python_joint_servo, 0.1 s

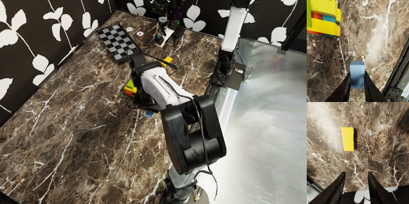R joints 0 94 67 -62 1 -77, 285 -310 76, -1 0 -100, 96 -26 -1, 50. L joints -43 89 64 -57 5 37, 206 92 92, 3 -17 -99, -99 -17 0, 27. Camera 27 455 740, 24 -51 -83, -91 -42 0
right.servo_j([-0.007, 1.649, 1.168, -1.088, 0.013, -1.339])
right.gripper.move(0.050)
left.servo_j([-0.750, 1.545, 1.116, -1.000, 0.084, 0.646])
left.gripper.move(0.027)

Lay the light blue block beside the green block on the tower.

left.servo_j([-0.772, 1.823, 1.449, -1.074, 0.096, 0.712])
left.gripper.move(0.016)
